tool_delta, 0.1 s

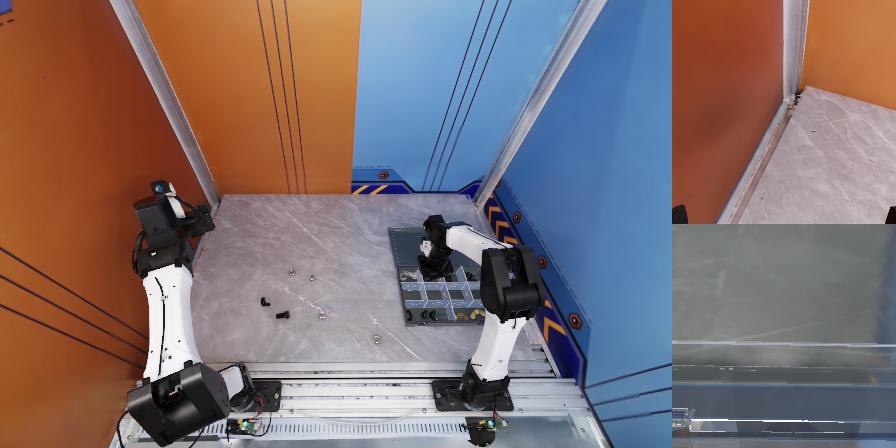R 317 844 473, 0 100 -1, 100 0 3, 23. L -401 536 481, -35 43 84, 92 1 38, 95. Camera 875, 0 76 65, 100 0 0

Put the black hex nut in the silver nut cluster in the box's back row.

R496503510501500499477 L500500500500500500500
